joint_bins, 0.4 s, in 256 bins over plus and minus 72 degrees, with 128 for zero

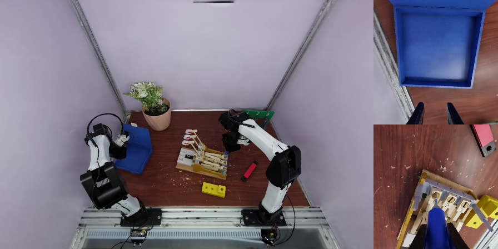R joints 27 106 98 -83 1 106, 304 -153 151, -2 -2 -100, -98 -17 2, 23. L joints 30 90 76 -68 8 46, 276 437 142, 19 -6 -98, -30 -96 0, 24. Camera -123 67 884, 64 1 -77, 0 -100 -1

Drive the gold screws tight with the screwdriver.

128 128 128 128 128 128 35 128 128 128 128 128 128 72
